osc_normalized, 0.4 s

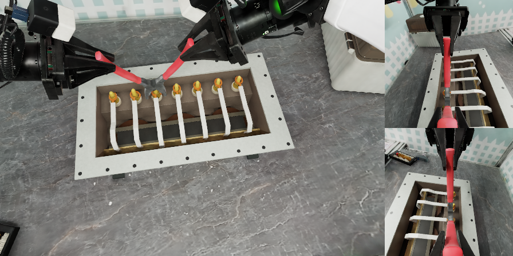R 400 3 236, -3 88 -47, 98 12 17, 15. L 385 137 237, 15 -94 -30, -98 -11 -17, 15. Camera 102 23 565, 42 -5 -91, -9 -100 1

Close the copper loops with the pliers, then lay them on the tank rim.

[-0.023, 0.072, 0.034, -0.065, -0.010, 0.010, 1.00, -0.009, -0.070, 0.028, 0.069, -0.005, -0.004, 1.00]
